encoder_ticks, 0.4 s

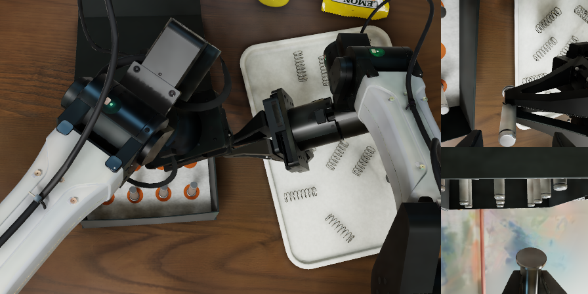R joints 2 120 89 -78 -62 69, 339 -91 143, -18 88 -45, -98 -19 2, 10. L joints -36 109 99 -56 20 -51, 338 -62 188, 12 -50 -86, 16 -84 51, 39. Camera 158 1 872, 24 -10 -96, 0 -99 11
2070,3418,3065,1156,1340,2837,10,1635,3289,3177,1409,2278,1465,39

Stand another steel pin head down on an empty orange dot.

2070,3418,3065,1156,1340,2837,0,1628,3306,3162,1415,2280,1458,40
